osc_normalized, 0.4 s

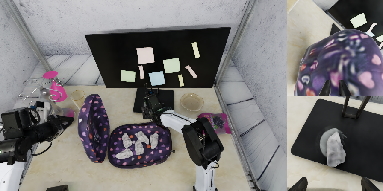R 457 -102 87, 69 8 -72, 17 -99 5, 77. L 248 247 312, 71 -48 -51, 10 -66 75, 10. Camera -119 -67 888, 65 1 -76, -1 -100 -3

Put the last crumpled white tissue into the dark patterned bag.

[0.052, -0.004, -0.040, 0.023, -0.135, 0.169, -0.77, 0.000, 0.000, 0.000, 0.000, 0.000, 0.000, 0.76]
